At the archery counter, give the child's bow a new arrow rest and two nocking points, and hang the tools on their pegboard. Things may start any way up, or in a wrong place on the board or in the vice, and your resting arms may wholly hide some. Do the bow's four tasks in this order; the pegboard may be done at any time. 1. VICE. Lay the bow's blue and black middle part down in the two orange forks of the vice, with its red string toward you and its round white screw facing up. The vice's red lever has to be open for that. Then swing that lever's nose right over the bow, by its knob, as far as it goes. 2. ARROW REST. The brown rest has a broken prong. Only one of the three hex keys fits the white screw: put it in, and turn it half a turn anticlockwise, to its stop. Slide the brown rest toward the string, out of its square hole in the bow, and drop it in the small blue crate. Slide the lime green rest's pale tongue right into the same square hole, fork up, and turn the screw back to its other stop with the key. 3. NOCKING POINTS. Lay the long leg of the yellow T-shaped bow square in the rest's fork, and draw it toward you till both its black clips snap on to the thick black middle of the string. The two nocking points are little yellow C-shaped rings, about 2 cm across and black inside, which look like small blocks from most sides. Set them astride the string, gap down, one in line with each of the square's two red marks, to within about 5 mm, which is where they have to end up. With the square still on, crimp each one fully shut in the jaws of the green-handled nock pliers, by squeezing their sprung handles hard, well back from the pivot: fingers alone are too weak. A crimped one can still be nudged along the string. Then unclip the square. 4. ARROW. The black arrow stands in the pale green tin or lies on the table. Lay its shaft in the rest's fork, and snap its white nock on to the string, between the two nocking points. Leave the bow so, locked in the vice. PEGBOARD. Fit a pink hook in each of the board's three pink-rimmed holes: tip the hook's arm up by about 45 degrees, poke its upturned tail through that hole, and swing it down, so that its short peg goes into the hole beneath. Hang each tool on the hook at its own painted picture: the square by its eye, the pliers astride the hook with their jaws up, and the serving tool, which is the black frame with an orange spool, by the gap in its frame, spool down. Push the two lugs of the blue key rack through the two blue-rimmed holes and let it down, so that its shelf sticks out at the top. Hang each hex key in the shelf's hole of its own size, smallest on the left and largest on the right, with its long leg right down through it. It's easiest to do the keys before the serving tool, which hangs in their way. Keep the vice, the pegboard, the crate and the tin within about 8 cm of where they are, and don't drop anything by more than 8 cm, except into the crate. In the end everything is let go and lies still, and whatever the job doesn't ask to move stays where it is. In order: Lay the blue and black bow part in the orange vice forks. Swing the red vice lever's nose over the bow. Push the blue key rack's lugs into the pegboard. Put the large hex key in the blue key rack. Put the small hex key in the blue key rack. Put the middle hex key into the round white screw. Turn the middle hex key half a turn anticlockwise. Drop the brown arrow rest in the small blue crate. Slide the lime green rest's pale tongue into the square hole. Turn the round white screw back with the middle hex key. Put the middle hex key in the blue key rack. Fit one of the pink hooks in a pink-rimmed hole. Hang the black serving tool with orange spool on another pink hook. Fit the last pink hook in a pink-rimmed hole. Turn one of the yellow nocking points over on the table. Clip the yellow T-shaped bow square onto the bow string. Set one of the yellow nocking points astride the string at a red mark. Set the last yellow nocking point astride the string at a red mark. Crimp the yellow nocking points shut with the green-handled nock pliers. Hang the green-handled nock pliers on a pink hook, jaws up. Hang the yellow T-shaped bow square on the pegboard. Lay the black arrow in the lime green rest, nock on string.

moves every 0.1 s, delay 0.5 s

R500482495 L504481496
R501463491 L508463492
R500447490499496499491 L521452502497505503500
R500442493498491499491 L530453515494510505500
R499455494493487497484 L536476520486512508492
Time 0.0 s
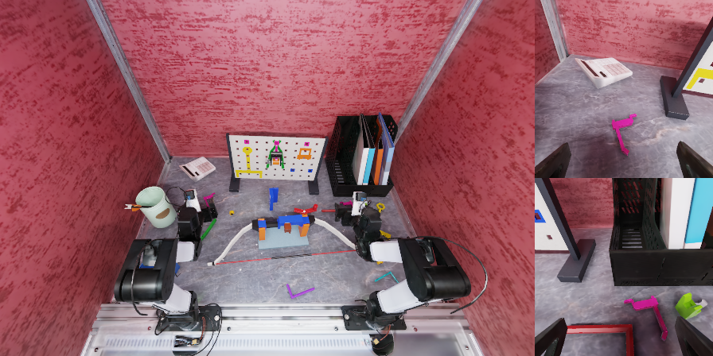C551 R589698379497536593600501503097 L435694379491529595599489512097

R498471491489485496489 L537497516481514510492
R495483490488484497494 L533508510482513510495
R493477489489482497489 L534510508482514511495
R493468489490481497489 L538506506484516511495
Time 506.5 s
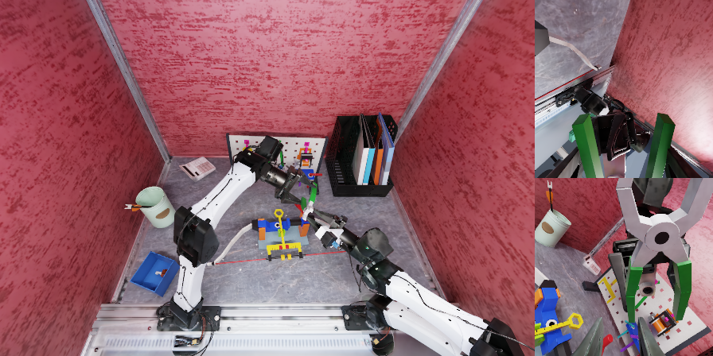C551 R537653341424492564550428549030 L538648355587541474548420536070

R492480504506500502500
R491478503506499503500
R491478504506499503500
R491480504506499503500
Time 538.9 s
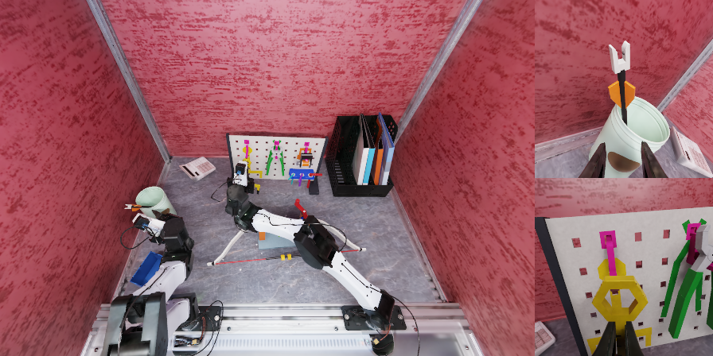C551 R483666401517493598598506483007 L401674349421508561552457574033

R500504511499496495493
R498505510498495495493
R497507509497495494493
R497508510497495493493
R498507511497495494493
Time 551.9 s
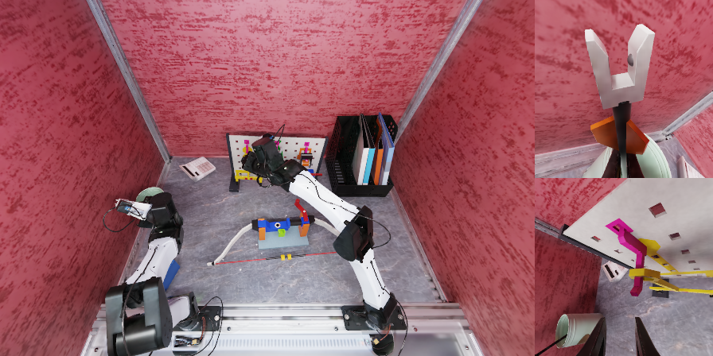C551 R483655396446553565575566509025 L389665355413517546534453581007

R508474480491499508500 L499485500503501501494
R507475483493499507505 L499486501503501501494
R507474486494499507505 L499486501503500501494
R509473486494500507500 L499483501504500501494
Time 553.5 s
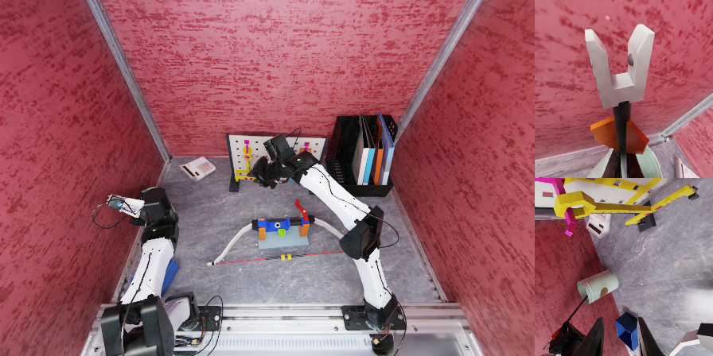C551 R489660381436570531563571469029 L388657352413518546534454582007

R499502501 L500498501
R499504501
R499504501
R499504501 L500502500
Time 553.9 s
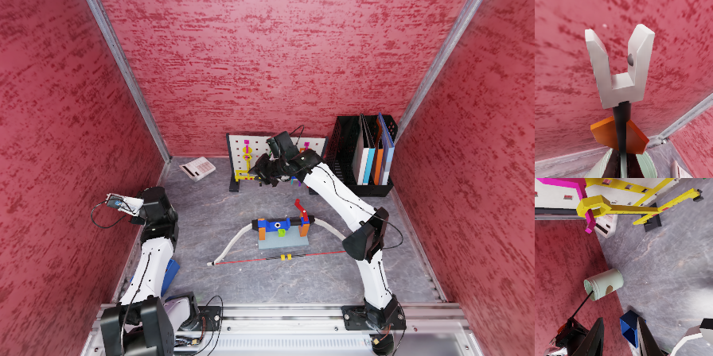C551 R490654380434567533561574471029 L388654353413516546534452581007

R499504501 L500503500
R499504501 L500503500
R499504501 L500503500
R499503501 L500503500
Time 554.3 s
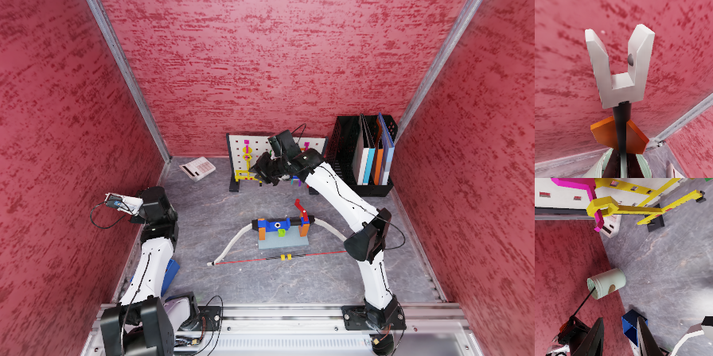C551 R490652380433566534560575472029 L388653353413514547535450580007

R499503501 L500503500
R499503501 L500503500
R502507494492500501500 L500496498
R506511486484501502500 L500489496
R510514481476502503500 L499479493
R512515478472503504500 L499469491
R513514477471504504500 L499461488
R512513476471504503500 L499460486
R508511479476503502500 L499471489496501499494
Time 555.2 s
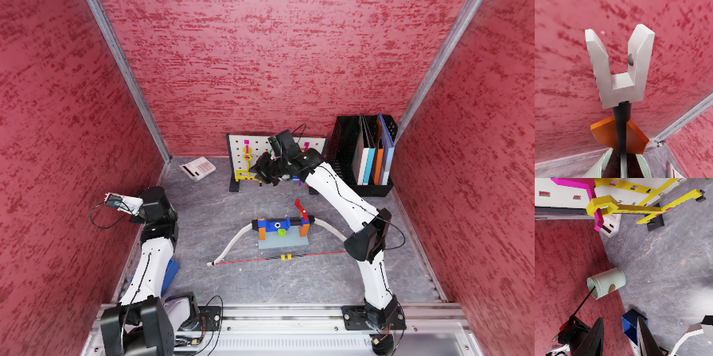C551 R490652379433567532560574471029 L388653353413514547535450580007

R509510480475504502500 L504473495495503500494
R510509481474505502500 L510474501494505501494
R509509485478504502500 L510479503494505501494
R510509486478504501500 L518485513496508503494
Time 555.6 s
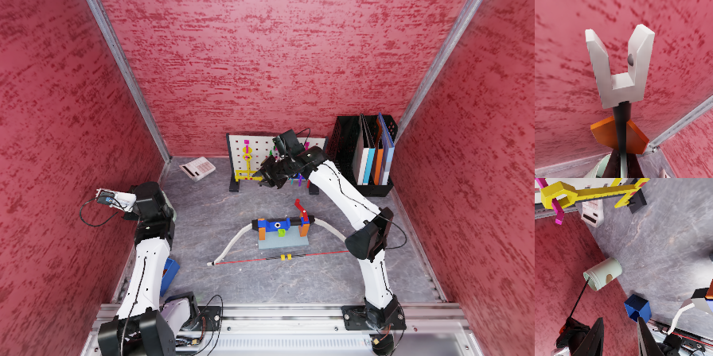C551 R494655375432570519557568453029 L388642351412512547534448578007

R510508486479504501500 L526494524495510504494
R511507486477505501500 L532497532495512506494
R508506489482504501500 L523495525497508505494
R510500490483505502500 L522493521499507505494
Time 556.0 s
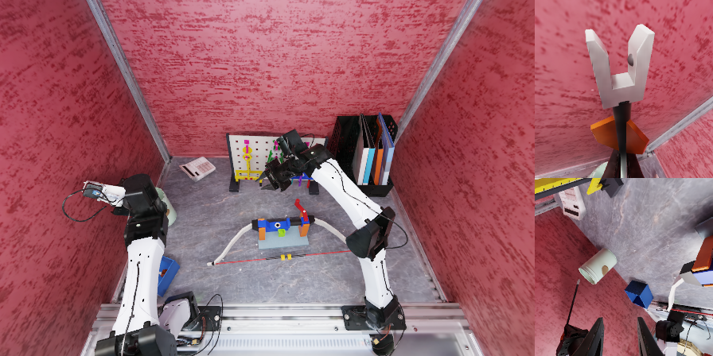C551 R497656370431572507553558438029 L388630348413511547535448578007

R513494491483506503500 L525493520501507505494
R517488491482507503500 L533495526501509505494
R514487491485506503500 L525497521501507504494
R508491491489503502500 L526500519500507504494
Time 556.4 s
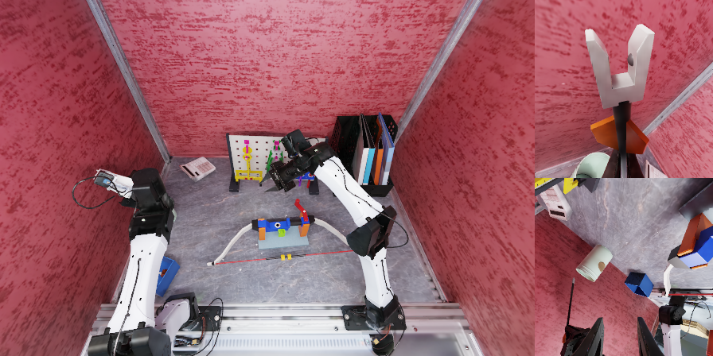C551 R500657368430571499550548428029 L396629356418510557546452575007

R502500490491501501500 L529502517500507505494
R501501491493501500500 L538505521500510505494
R500501493494501500500 L528508517499507504494
R500501493494500500500 L528510515499507504494
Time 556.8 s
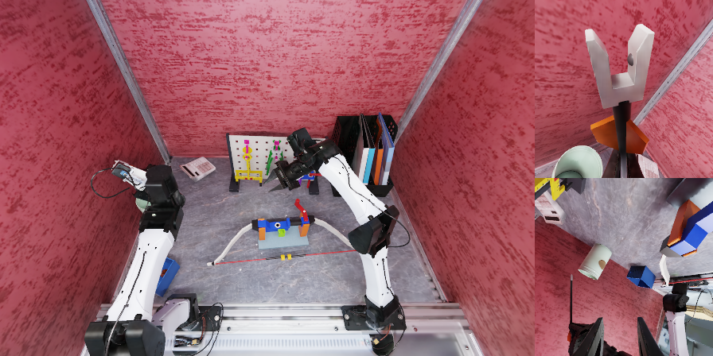C551 R504655367428569495544540420029 L405628363424508565555455570007

R500501494495500500500 L532510513500507504494
R500501496 L540511515500509505494
L531510512500507504494
L530510509500506504494
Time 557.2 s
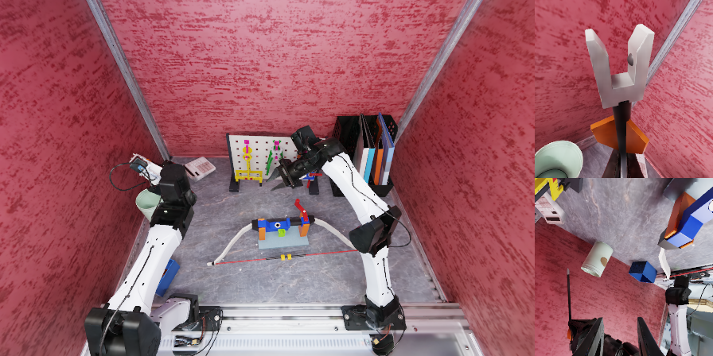C551 R506653367427568493542537417029 L415628370431504572564456563007

L533509506501507504494
L542511507501509504494
L532510506500507503494
L532510503501507503494
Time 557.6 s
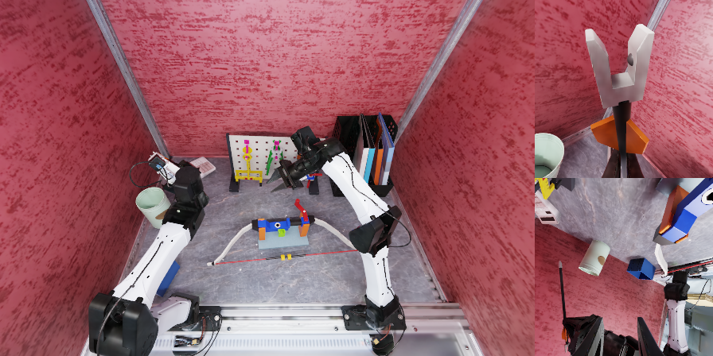C551 R506653365427567491542534416029 L426631374438502579571458557007

L534510500502507503494
L543513500502510504494
L533512501501507503494
L532511498501507503494
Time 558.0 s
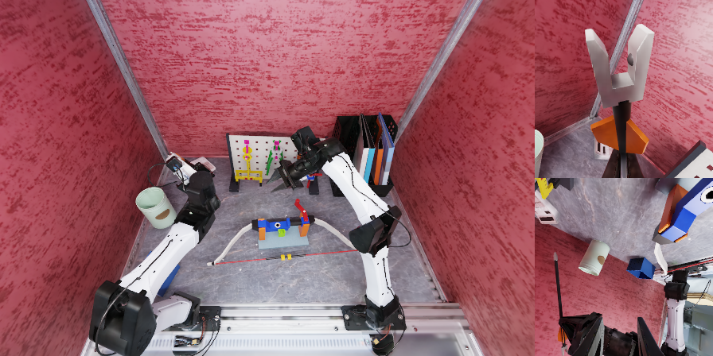C551 R506653365427567490542533415029 L438633377446499584577460549007

L534510494502507503494
L541513492502510503494
L532512494501507503494
L530512492501507503494
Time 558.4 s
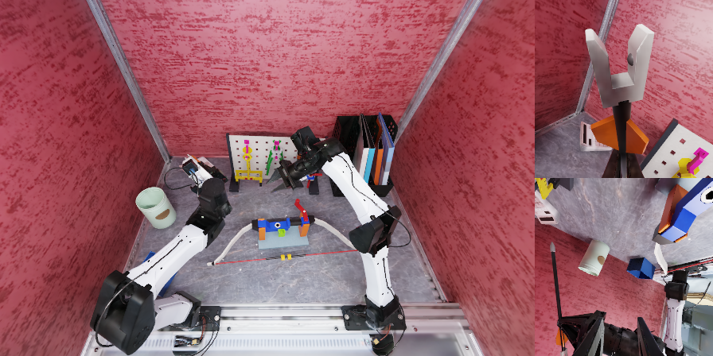C551 R506653365427567490542533415029 L450636377455496589583461540007

L532511489502508503494
L540515486502510503494
L531513489501507503494
L530512487501507503494
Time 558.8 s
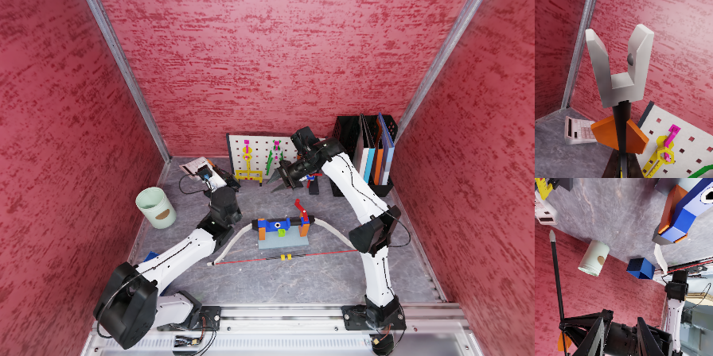C551 R506653365427567490542533415029 L461639375464493593587462531007

L530512484502507503494
L535514481502509503494
L529514486501507503494
L523511488501505503494
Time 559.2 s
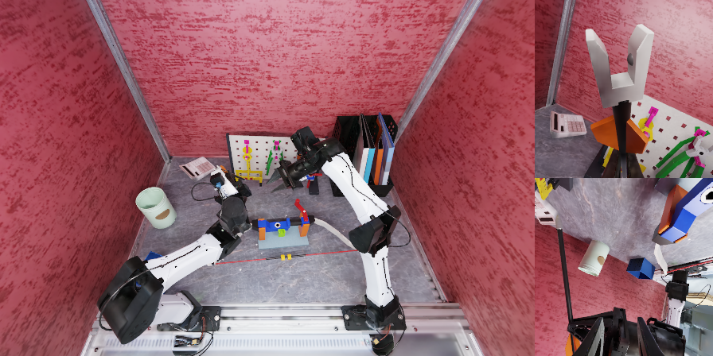C551 R506653365427567490542533415029 L472642372473491596590463522007

L519509489501504502494
L519510488500504503494
L517511490500504503494
L514510492500503503494
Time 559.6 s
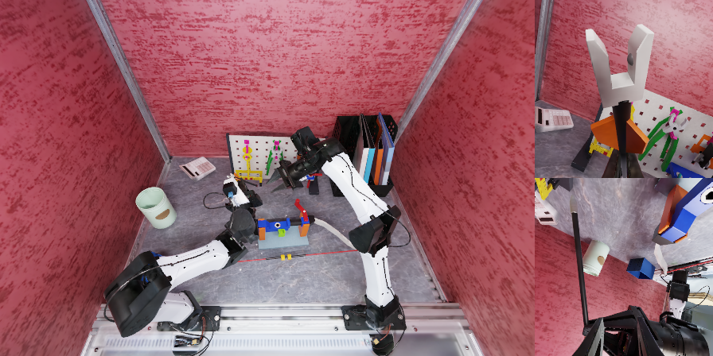C551 R506653365427567490542533415029 L483645367482488598592464513007

L512510494499503503494
L511510494499502503494
L510510494499502503494
L511511495499502504494
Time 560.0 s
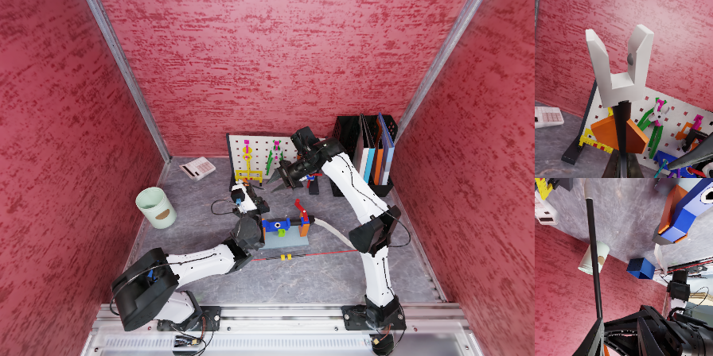C551 R506653365427567490542533415029 L489646363487486598593464508007

L511511495499502504494
L508510496499502504494
L506509497499502504494
L504508498499501503494
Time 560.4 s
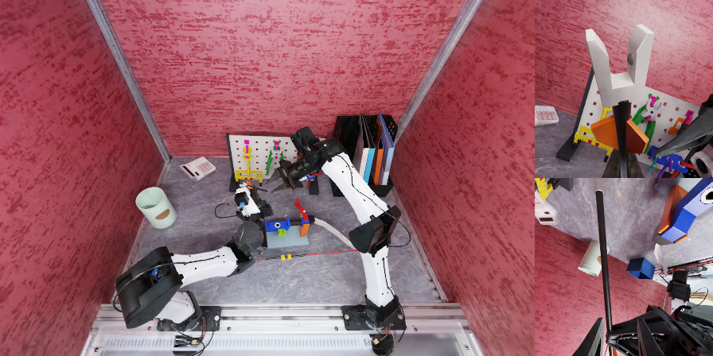C551 R506653365427567490542533415029 L492647361489485598593464505007

L504508499498501503494
L504509499498501503494
L504509499498501504494
L504509499498501504494
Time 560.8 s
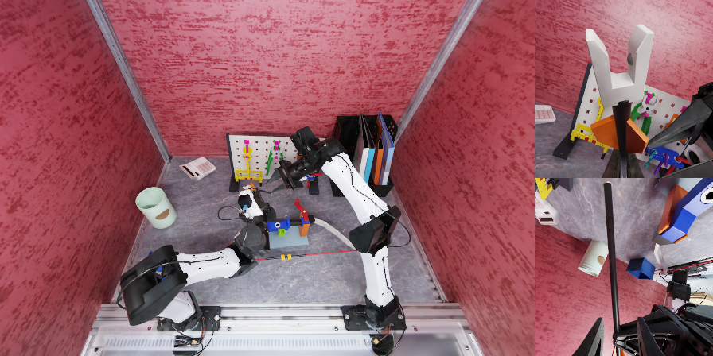C551 R506653365427567490542533415029 L494648360491485598593465503007

L503507500499501503494
L502504500
hold
hold
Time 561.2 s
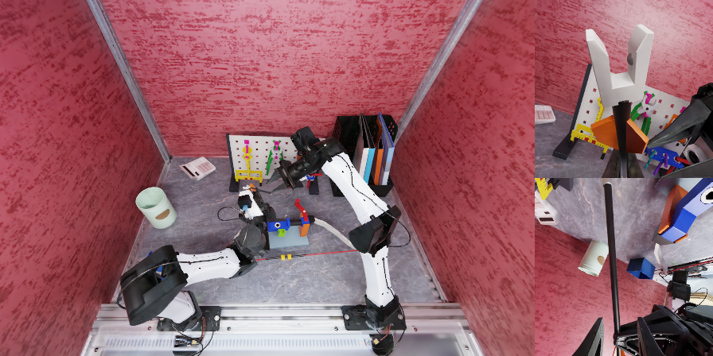C551 R506653365427567490542533415029 L494648360491485598593464503007

hold
hold
R493504498501499501500
R486508497
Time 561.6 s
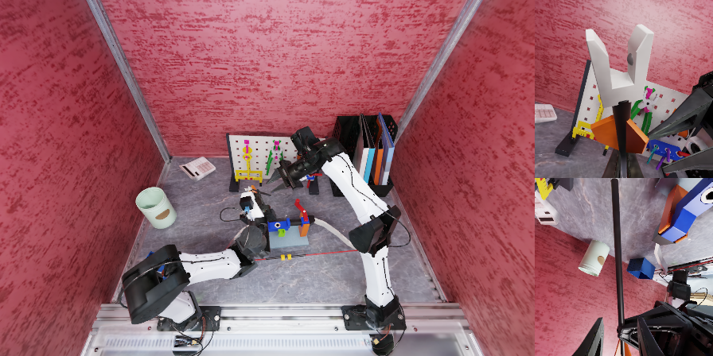C551 R506653365427567490542533415029 L495650360492486599594467503007

R487509497
R487506495
R488504495501499501500
R492504496
R493503496
R494503496
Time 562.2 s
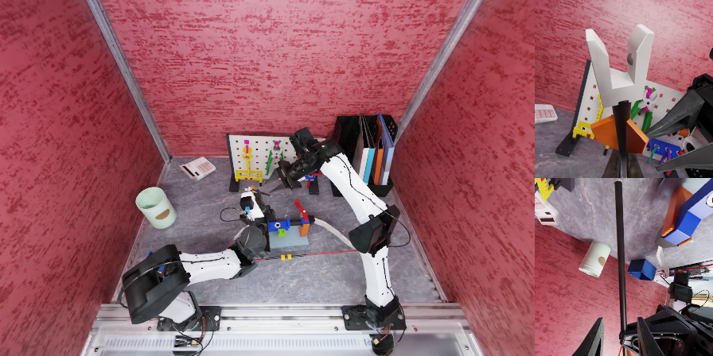C551 R504655366427567490542533416029 L495650360492486599595468503007

R494503496
R495503495
R495503495
R495504495
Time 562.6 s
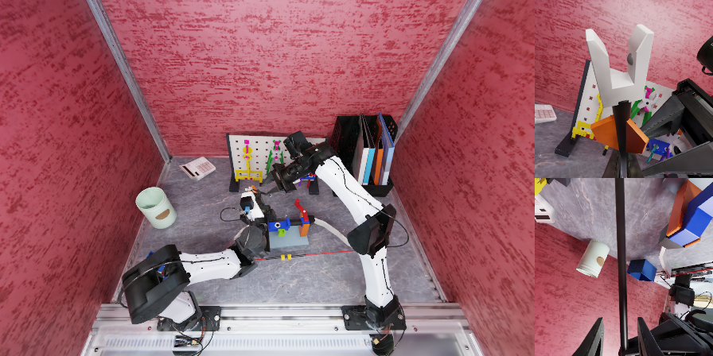C551 R500658365426567490543534416029 L495650360492486599595467503007

R496502495
R498500495
R500497496
R501498496
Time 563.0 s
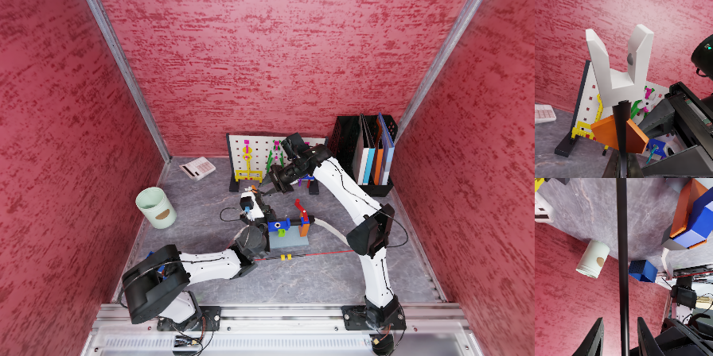C551 R498659365426567490543534416029 L495650360492486599594467503007

R501498495
R501498495
R501497495
R501493496
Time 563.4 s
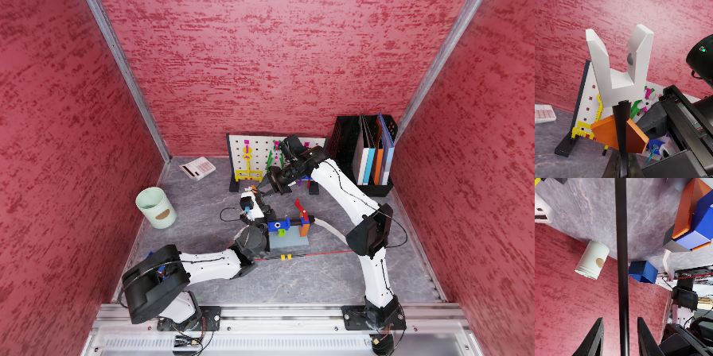C551 R497661365426567490543534416029 L495650360492486599594467503007

R501491497
R501492498
R501496499
R500500500500500500471
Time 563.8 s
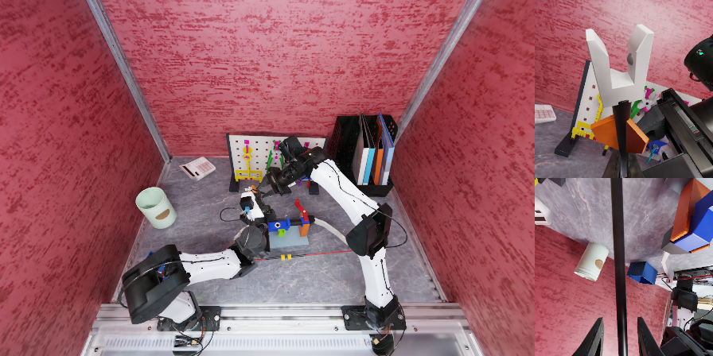C551 R497662365427567489543533416029 L495650360492486599594467503007

R500502500500500500471
R500502500500500500489
R500502500500500500494
R500502500500500500494
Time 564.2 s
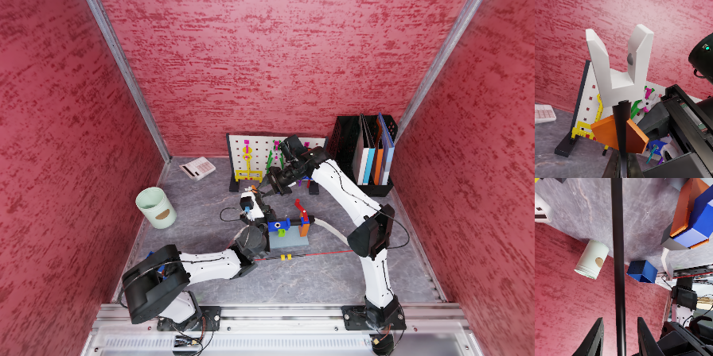C551 R497660364426567490542534416029 L495650360492486599594467503007

R500502501500500500494
hold
hold
hold
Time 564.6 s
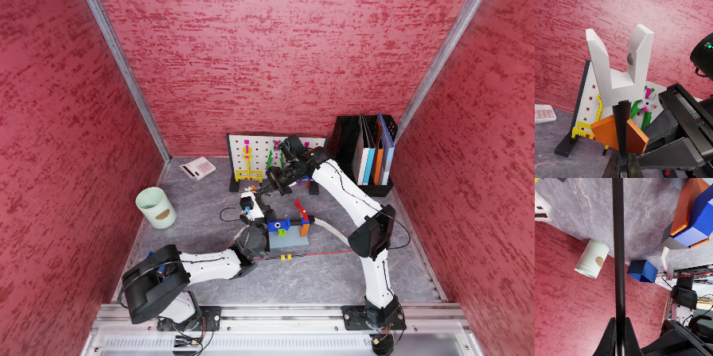C551 R497660364426567490542535416007 L495650360492486599594467503007

hold
L500499500500500500516
L500499500500500500516
L500499501500500500512
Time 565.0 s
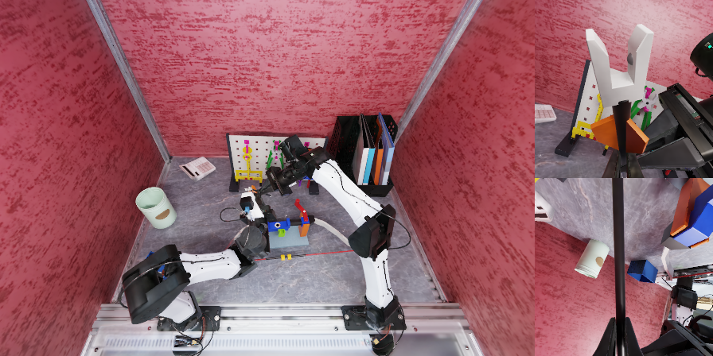C551 R497660364426566490542535416007 L495650360492486599594467503007

hold
hold
hold
hold
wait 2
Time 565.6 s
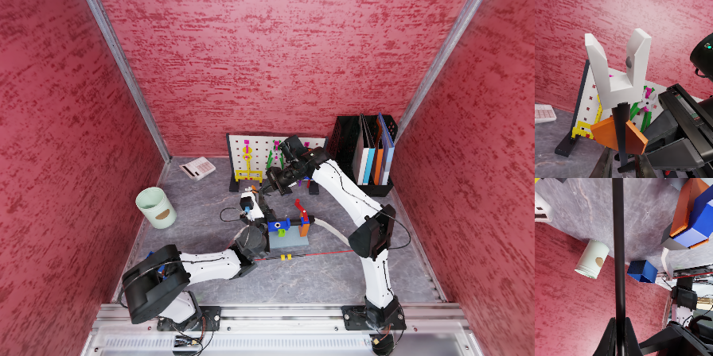C551 R497660364426567490542535416007 L495650360493486599595467502021

hold
L500500492
L501502485
L501503473
L498505466500499500500
L497506472500501505500
L498504482500503509500
L500507492499506514500
L504511496498509518500
L508517497497513521500
L510522497496515523500
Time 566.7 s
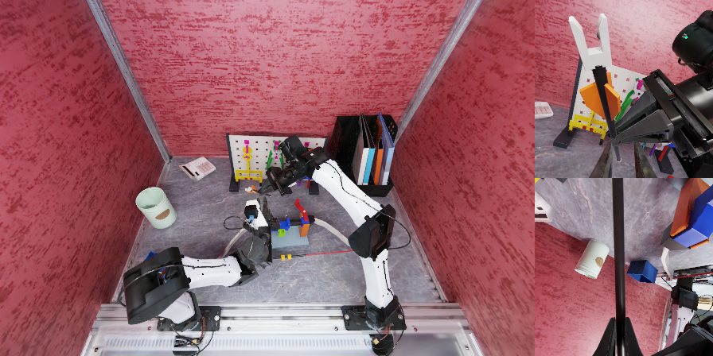C551 R497660364426567490542535416007 L500652352498486599595470498021

L507524498496516523500
L506524497496516523500
L504522496496516521500
L503519496496516519500
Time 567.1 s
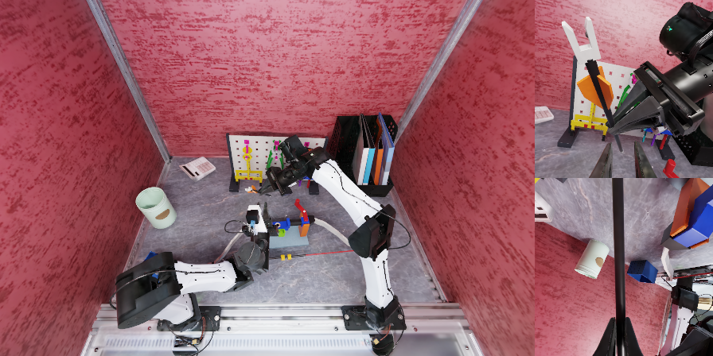C551 R497660364426567490542535416007 L500653349506487599598481492021

L501515495496516516500
L500512495496516515500
L499508493496517514500
L497506491496518514500
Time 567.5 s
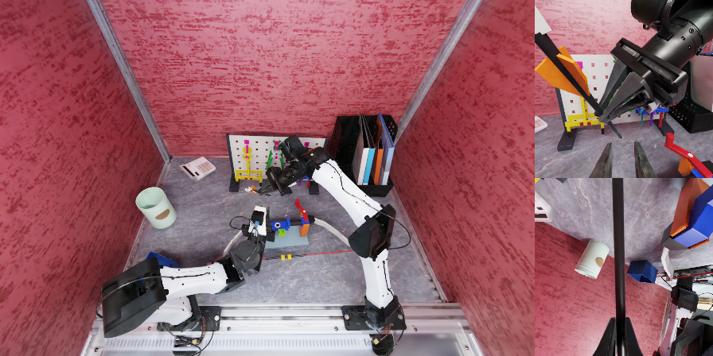C551 R497660364426567490542535416007 L502658349523493597597500477021

L496505488496519513500
L496504485496520513500
L495507481495520512500
L495509479494520512500
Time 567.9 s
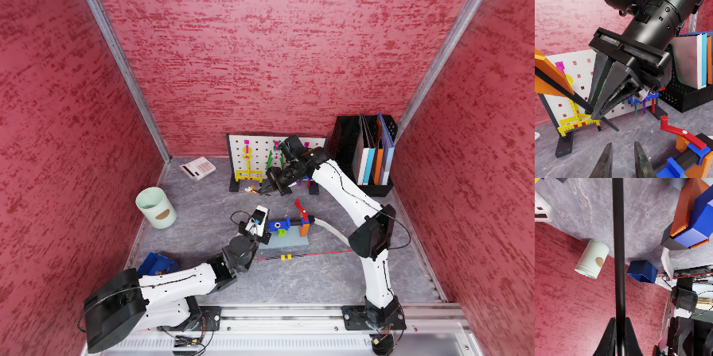C551 R497660364426567490542535416007 L502660348537500593592512463021

R501506498506497496494 L493514474492519511500
R502513497512495492494 L492519471490519511500
R504518496517493489494 L491528468488518511500
R505520495518492487494 L490533466487517510500
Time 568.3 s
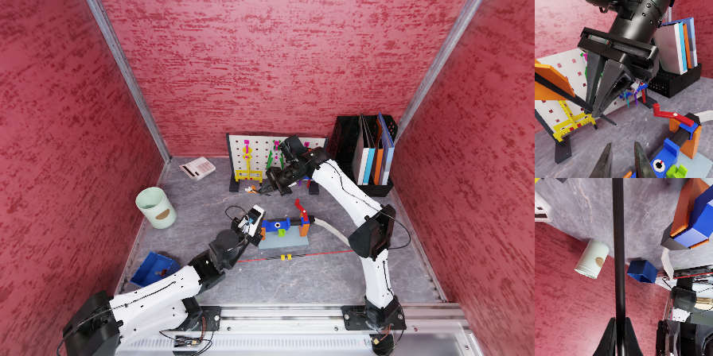C551 R497660364426567490542535416007 L499659346552508585583520448021

R507511496517493490494 L492532470488514509500
R509502498519493491494 L491535468487513508500
R511500498519492491494 L491540467485513507500
R510498497518492491494 L490542468485512507500
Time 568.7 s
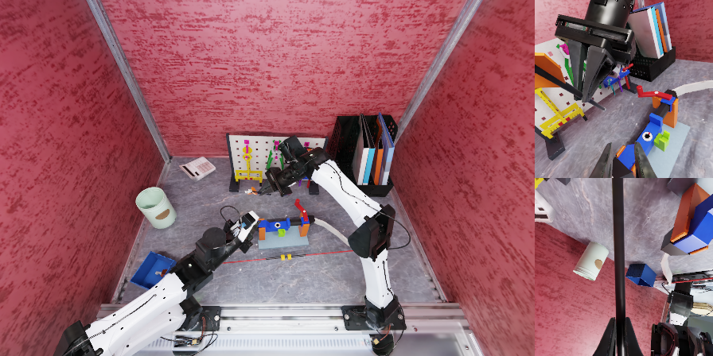C551 R497662364428569492546537419007 L496663339564520574570523433021

R510499496518492491494 L490542465484512506500
R512501496518491490494 L491539461484513504500
R512500496517492490494 L492533463485512503500
R513499497519491489494 L495525474489509502500
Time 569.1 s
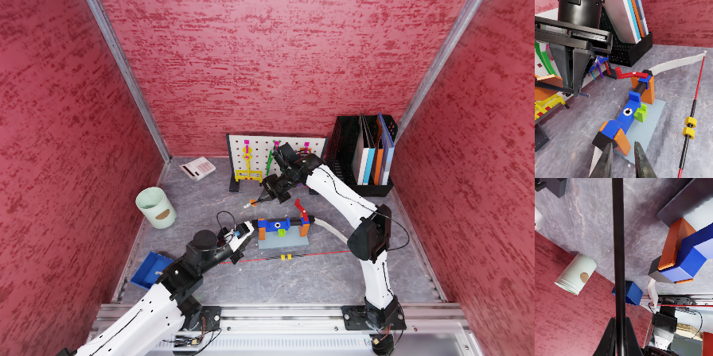C551 R498670362437578495556541428007 L493668330572531562559520422021

R514500497521489487494 L498517484493506502500
R517501497522488485494 L499510492497503501500
R518501498523487484494 L499506496
R519501500522487484494 L499505499
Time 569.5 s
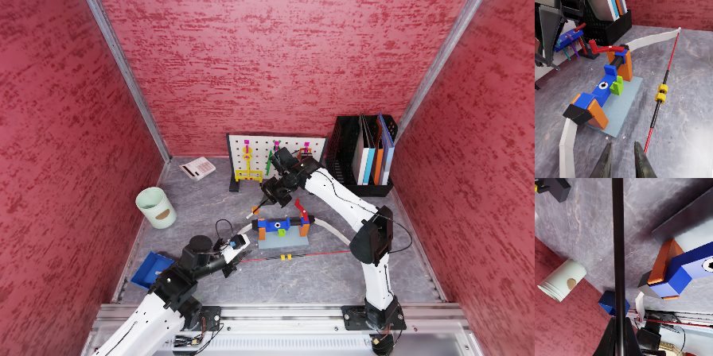C551 R500674361445583501566544439007 L490678320576543548549510413021

R520500500522486483494 L499504500
R520498501522486483494 L499503500
R521497500522486482494
R522496500521486482494
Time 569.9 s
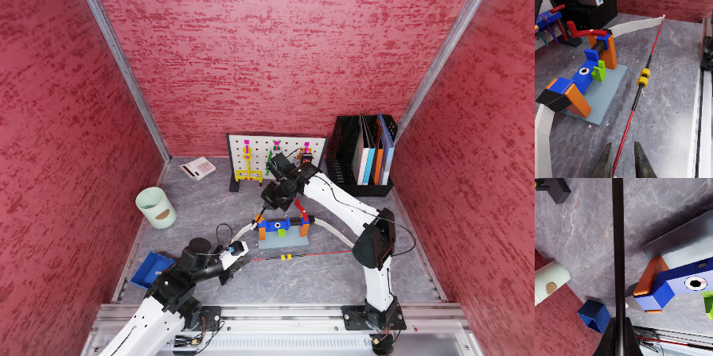C551 R502677360455589508577544454007 L489683315578548540544504410021

R522495501521486482494
R523494502520486481494
R523493502520486481494
R522492502519486481494
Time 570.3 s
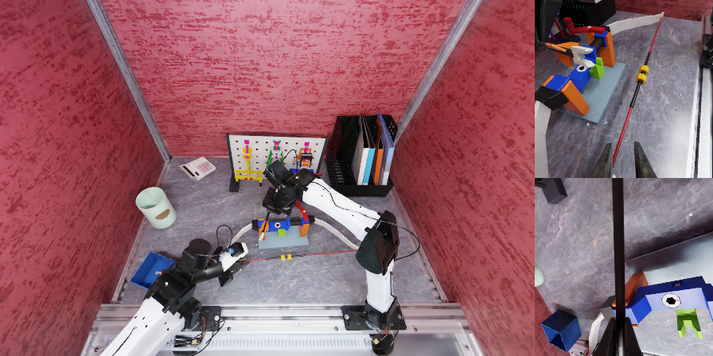C551 R506681358467593517589537473007 L489684315578548539543504410021

R523492501519487481494
R518494503515490486494
R515496503512494490494
R511497505509497494494
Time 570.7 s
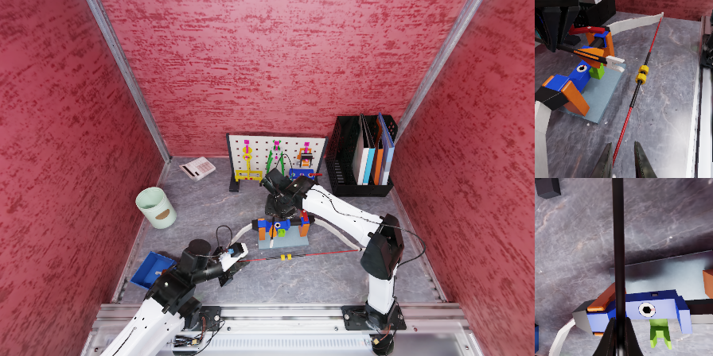C551 R511683357479594528597524492007 L489684315578548540543504410021

R509497504508499496494
R506496503506500498494
R506497502506500499494
R505497501505500499494
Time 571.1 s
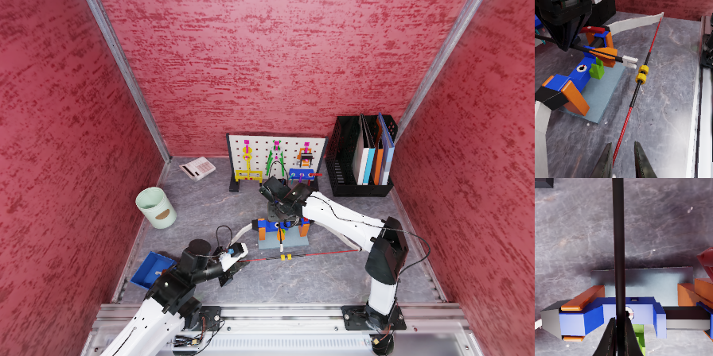C551 R515685356489592536599508508007 L489684315578548540543504410021

R506497500505500499494
R505492501505500500494
R505491501505501500494
R505489501505501499494
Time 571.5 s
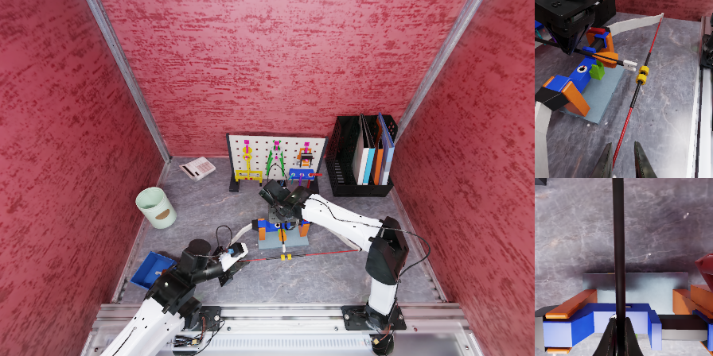C551 R516688357492592539599505510007 L489684315578548540543504410021

R506488500505501499494
R506489500505501499494
R506490500504501499494
R504494501
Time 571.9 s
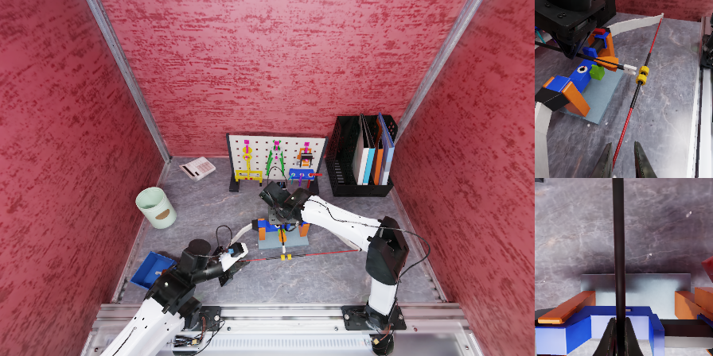C551 R516690357492592539599505510007 L489684315579547540543504410021

R502498501
R501502500
R501502499
R500502499
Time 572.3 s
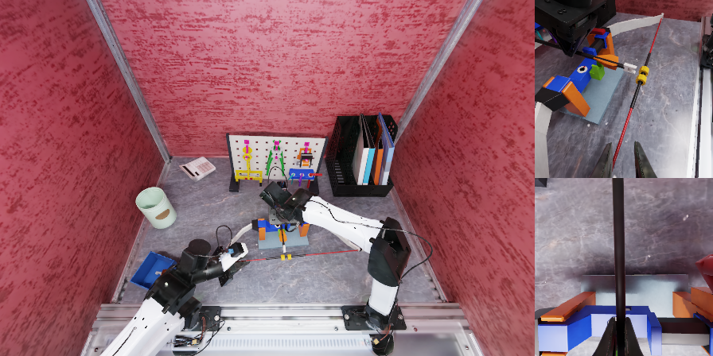C551 R516688357492591542599504510007 L489684315579547540543504410021

R500502499
R500502499
R500502499
R500502499
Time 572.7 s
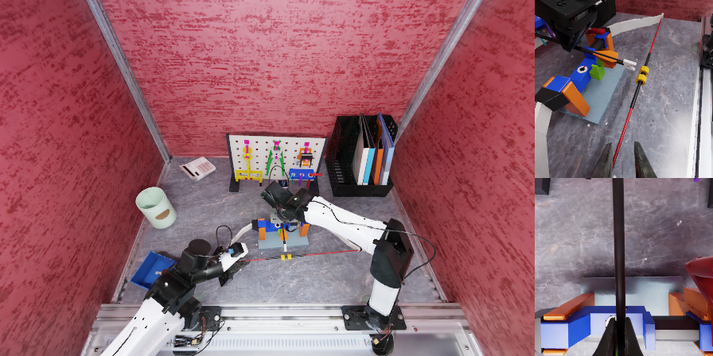C551 R517687358492590544599504510007 L489684315579547540543504410021

R500502499
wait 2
R500504499
R500506498498499499494
R500508498
R499509498497499499494
R499510498497499499494
R498511498497499499494
R497512498497499498494
R497514498497499498494
R497514498496499498494
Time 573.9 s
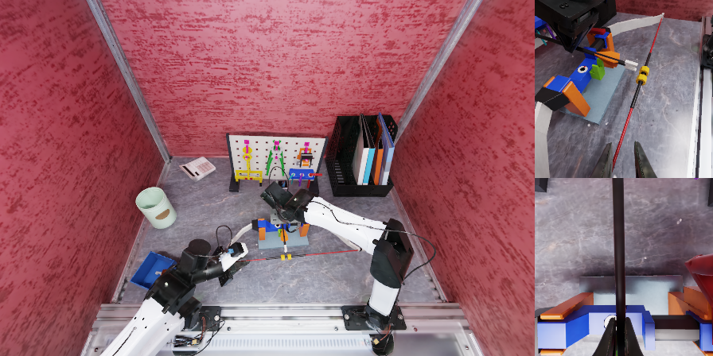C551 R517687357493590543599503510007 L489684315578547540543504410021

R498514499496499498494
R499513499497499498494
R499513499497499498494
R499513499497499498494
R498514500497499498494
